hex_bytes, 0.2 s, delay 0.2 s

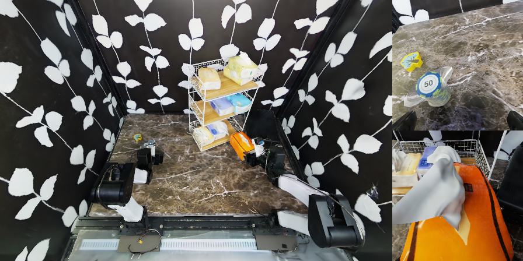R 304 746 474, -34 45 82, 93 2 37, 75. L -249 810 506, -8 48 87, 98 18 -1, 95. Camera 870, 1 77 64, 100 -1 0

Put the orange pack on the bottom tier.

7DB81F81D7EF80A7FFA5C800800800800800800000
